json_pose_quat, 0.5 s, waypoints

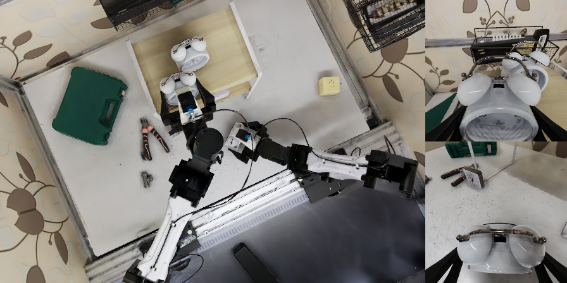R 228 -74 53, 64 50 -58, 61 -79 -1, 94. L 383 37 374, 98 -8 -19, -9 -99 -6, 84. Camera 203 41 1104, 5 -3 -100, -43 -90 0
{"right": {"position": [0.228, -0.074, 0.053], "rotation": [0.152, -0.842, -0.282, -0.433], "gripper": 0.094}, "left": {"position": [0.383, 0.037, 0.374], "rotation": [0.006, 0.770, -0.053, 0.635], "gripper": 0.084}}

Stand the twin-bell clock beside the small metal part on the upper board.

{"right": {"position": [0.234, -0.072, 0.041], "rotation": [0.140, -0.851, -0.285, -0.417], "gripper": 0.054}, "left": {"position": [0.391, 0.035, 0.373], "rotation": [0.027, 0.747, -0.031, 0.663], "gripper": 0.042}}
